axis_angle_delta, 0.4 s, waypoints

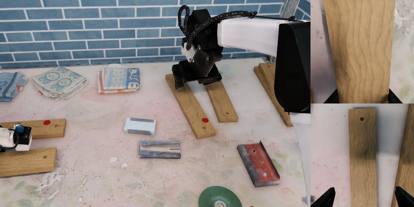R 508 -138 83, 40 10 -91, 24 -97 0, 87. L 250 347 44, 3 -16 -99, -99 -10 -1, 59. Camera -124 1 561, 75 -4 -66, -3 -100 3

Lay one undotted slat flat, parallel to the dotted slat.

right position: 0.0 0.0 -0.4; rotation: 0.70 -0.51 -0.50 0.8; gripper: 8.8
left position: -0.2 -0.2 -0.4; rotation: -0.75 0.62 0.22 1.0; gripper: 1.9
